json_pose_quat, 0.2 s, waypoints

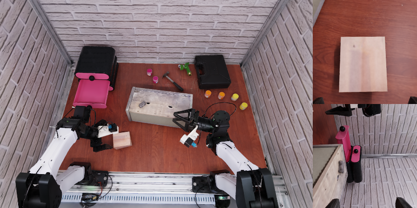R 246 -103 226, 21 98 -2, 2 1 100, 58. L 176 207 95, 11 -55 -82, -98 -20 1, 87. Camera -94 -28 961, 48 2 -88, 6 -100 1
{"right": {"position": [0.246, -0.103, 0.226], "rotation": [0.067, 0.084, 0.708, 0.698], "gripper": 0.058}, "left": {"position": [0.176, 0.207, 0.095], "rotation": [0.189, 0.741, -0.602, 0.228], "gripper": 0.087}}

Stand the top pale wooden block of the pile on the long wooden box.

{"right": {"gripper": 0.059}, "left": {"position": [0.187, 0.200, 0.090], "rotation": [0.180, 0.745, -0.596, 0.239], "gripper": 0.088}}
